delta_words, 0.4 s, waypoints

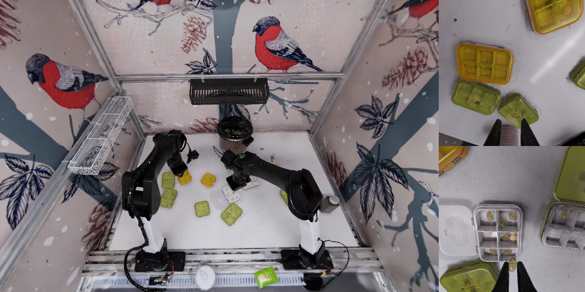R 76 816 421, -5 100 6, 88 1 47, 7. L -206 764 470, 0 100 -2, 60 -1 -80, 18. Camera 887, -1 76 65, 100 1 0

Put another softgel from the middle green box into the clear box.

R left 1 down 25 near 18 tipnear 3 ccw 1 tipright 2 close 5 L tipaway 0 open 1
